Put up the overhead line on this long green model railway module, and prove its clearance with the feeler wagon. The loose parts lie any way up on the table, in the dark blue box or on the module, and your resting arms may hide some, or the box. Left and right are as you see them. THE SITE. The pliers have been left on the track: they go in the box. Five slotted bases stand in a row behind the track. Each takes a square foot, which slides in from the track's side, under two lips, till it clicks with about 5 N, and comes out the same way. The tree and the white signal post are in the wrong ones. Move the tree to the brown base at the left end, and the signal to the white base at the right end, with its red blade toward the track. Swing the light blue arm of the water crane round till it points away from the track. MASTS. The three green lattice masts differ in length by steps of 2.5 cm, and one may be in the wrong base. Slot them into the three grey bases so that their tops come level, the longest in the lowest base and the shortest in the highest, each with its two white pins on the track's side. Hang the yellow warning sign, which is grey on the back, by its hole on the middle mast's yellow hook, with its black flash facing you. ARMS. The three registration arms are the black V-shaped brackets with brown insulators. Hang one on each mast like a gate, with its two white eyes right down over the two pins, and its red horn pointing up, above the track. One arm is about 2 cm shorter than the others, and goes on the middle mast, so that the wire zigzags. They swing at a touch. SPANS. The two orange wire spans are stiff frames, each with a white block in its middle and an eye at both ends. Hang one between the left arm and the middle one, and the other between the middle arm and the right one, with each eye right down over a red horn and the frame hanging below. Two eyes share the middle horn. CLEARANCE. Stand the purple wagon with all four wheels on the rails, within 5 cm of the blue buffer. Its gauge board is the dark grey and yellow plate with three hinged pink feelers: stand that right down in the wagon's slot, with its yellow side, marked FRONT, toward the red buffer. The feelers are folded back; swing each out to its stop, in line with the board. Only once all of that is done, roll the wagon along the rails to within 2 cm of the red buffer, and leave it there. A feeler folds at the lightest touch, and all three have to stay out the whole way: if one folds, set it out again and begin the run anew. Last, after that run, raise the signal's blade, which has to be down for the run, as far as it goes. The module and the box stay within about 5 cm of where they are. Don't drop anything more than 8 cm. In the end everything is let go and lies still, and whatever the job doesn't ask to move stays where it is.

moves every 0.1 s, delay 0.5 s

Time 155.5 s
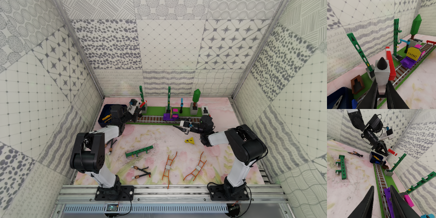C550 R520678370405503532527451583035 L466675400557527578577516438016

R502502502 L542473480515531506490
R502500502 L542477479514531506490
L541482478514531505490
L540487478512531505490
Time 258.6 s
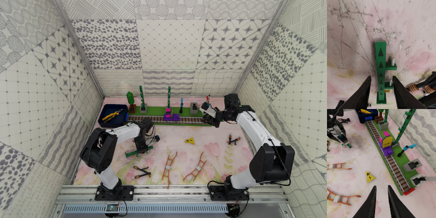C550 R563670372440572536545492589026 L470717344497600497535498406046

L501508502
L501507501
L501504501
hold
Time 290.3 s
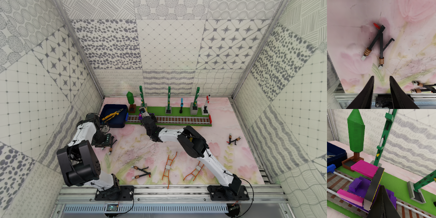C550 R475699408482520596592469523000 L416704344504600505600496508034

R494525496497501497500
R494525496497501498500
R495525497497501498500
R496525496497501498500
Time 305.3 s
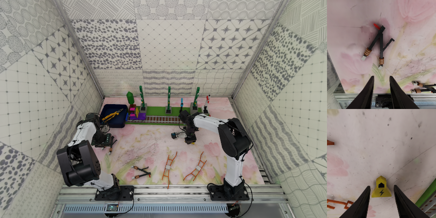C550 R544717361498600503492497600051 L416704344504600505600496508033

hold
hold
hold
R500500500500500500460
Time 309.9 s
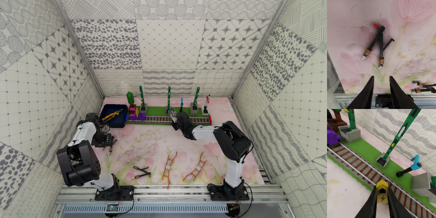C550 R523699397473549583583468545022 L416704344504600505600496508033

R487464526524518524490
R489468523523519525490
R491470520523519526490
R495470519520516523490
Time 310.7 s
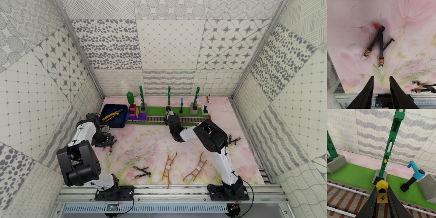C550 R515699411491518598598482512022 L416704344504600505600496508033

R504480512508505510490
R505483512508505509490
R504482512508505510490
R503482511508505510490
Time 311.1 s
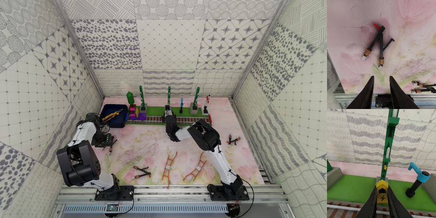C550 R514698415498509600599490503022 L416704344504600505600496508033

R503481507507504509490
R503481504507503508490
R503481503507503508490
R503481503507503508490
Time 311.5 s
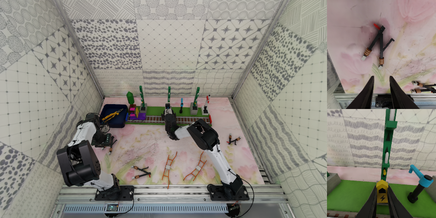C550 R514697419500506600600494500022 L416704344504600505600496508033

R502481502507503508490
R502481502507503508490
R502483502506503507490
R502487501504502505490
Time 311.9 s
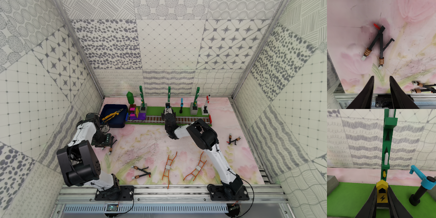C550 R514697421501505600600495499022 L416704344504600505600496508033

R501493501502501503490
R500498500
hold
hold
hold
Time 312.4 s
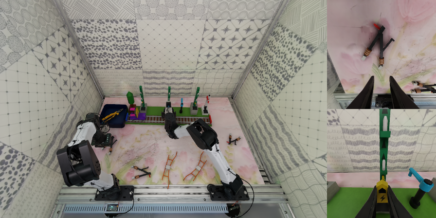C550 R514694421503501600600500497022 L416704344504600505600496508033

R500501502
R500502505500498500490
R501504507
R501505506
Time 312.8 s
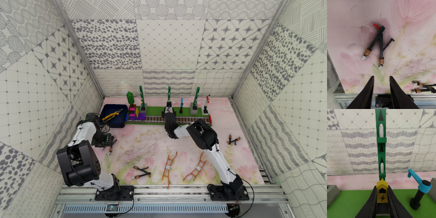C550 R515692421504499600600502496022 L416704344504600505600496508033

R500506503
R497505501
R495504500499497500490
R496504500499497500490
R496504500499497500490
R496504500
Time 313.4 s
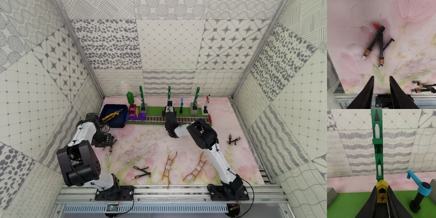C550 R516692423505499600600503495022 L416704344504600505600496508033

R498504500
R499503500
R500502500
hold
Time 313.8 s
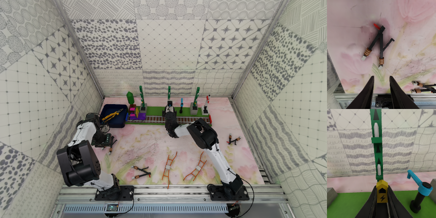C550 R516692423505499600600504496022 L416704344504600505600496508033

R501502500
R501502500
hold
hold
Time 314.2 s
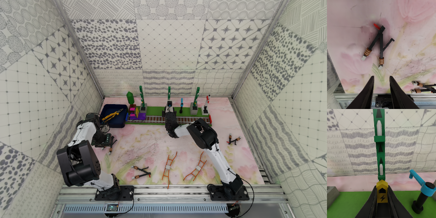C550 R515693423502499600600504498022 L416704344504600505600496508033

hold
hold
hold
R501499503
R500499506
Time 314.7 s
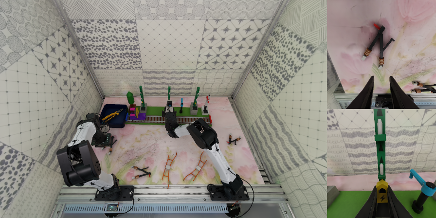C550 R515693423502499600600503498022 L416704344504600505600496508033

R500498507
R499498505
R499499502
R498499501
R498499501
R498499501
R498499501
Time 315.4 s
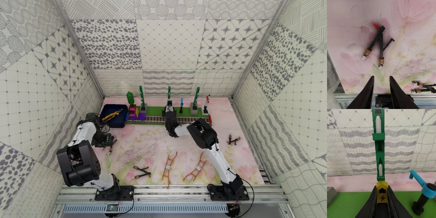C550 R515693424503500600600503497022 L416704344504600505600496508033

R498499500
hold
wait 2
R500499504
R501500507500501500490
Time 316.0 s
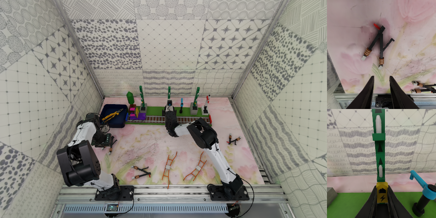C550 R515693425503500600600503497022 L416704344504600505600496508033

R501500507
R503501508
R503501508
R502500508
R502500506
R502500503
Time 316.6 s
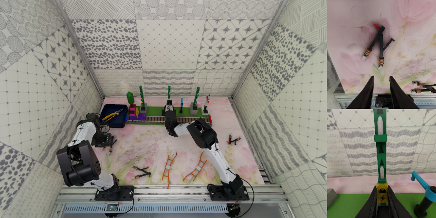C550 R515693426503499600600504497022 L416704344504600505600496508033

R501504502
R501507502
R502506502
R502506502
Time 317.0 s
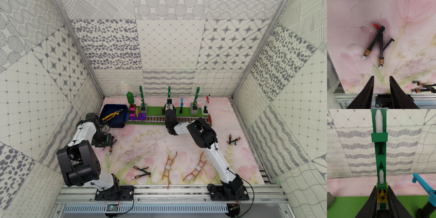C550 R515693428504500600600503497022 L416704344504600505600496508033

R502506502
R502505502
R502505502
R502505502
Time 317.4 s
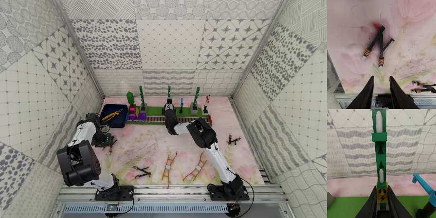C550 R515693428504499600600503496022 L416704344504600505600496508033

R502505502
R502505502
R502505502
R502505502
R502505502
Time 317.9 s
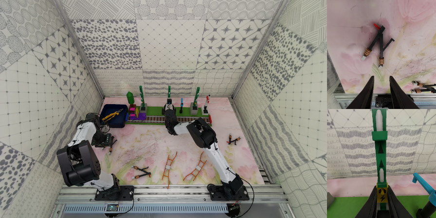C550 R515693428504499600600504496022 L416704344504600505600496508033

R502505502
R502505502
R502505502
R502505502499501499520
R501505502499501499520
R502505502499501499517
R502503500
hold
R500498499
R499498498
R499497498
R497495492501499500500
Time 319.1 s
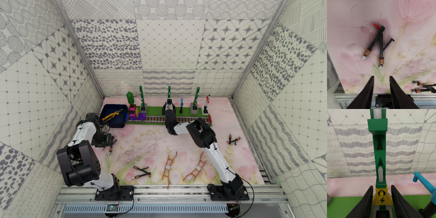C550 R515695429504500600600503496040 L416704344504600505600496508033

R494493485
R495493478
R495486475502499502500
R503479468499500504500
R514477463496501505500
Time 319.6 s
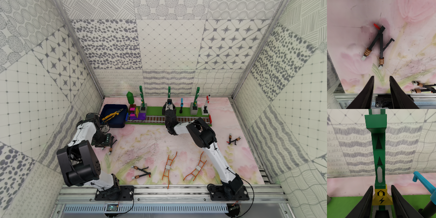C550 R516695429504500600600503496040 L416704344504600505600496508033

R521472464495503507500
R525471465495504508500
R525477465494504507500
R526487461492504506500
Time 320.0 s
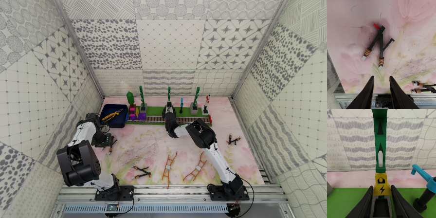C550 R515700424503504600600500497040 L416704344504600505600496508033

R518492472494503504500
R519494472494503504500
R522495470494503504500
R529496463492504503500
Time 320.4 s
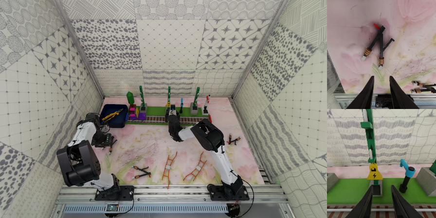C550 R522696412503512599600502496040 L416704344504600505600496508033

R521491473495504503500
R523490475495504504500
R527494474493504504500
R536498468490504503500
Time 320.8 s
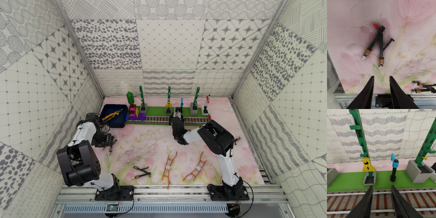C550 R528697403505521598600504494040 L416704344504600505600496508033

R528496476492504503500
R528497477491503503500
R531502476489503503500
R538506469486503503500
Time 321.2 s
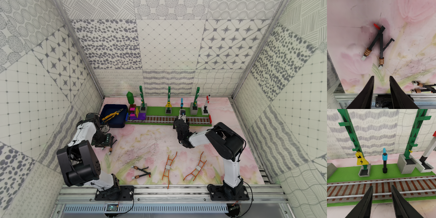C550 R536696395507528596599505491040 L416704344504600505600496508033

R529503476490503503500
R529504477489503503500
R531507476487502502500
R540509471484503502500
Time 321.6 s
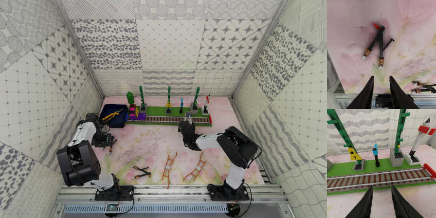C550 R544695387509537593599506488040 L416704344504600505600496508033

R531505476488502502500
R530507476487502502500
R532511475485501501500
R540512472482502501500
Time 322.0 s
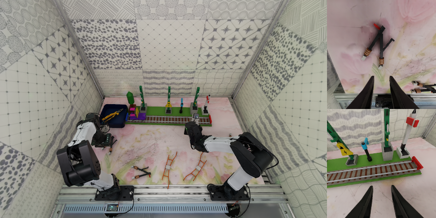C550 R553696380511547588598508484040 L416704344504600505600496508033

R531509476486502501500
R529509476485501501500
R532512475483500501500
R540511474482501502500
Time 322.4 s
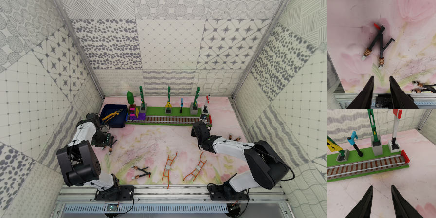C550 R564696375512557581598508480040 L416704344504600505600496508033

R529506480487500501500
R525504481486498502500
R527503483485497502500
R535500484484499503500
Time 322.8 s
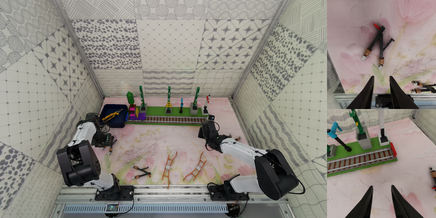C550 R575698370514568572596507474040 L416704344504600505600496508033

R539497489483499503500
R537498492482498503500
R533500494481497503500
R532504496481496503500
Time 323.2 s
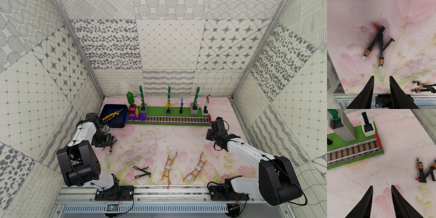C550 R587701364516579560595505469040 L416704344504600505600496508033

R531505498481496504500
R531504500482497504500
R522503499486497503500
R514507497489496503500
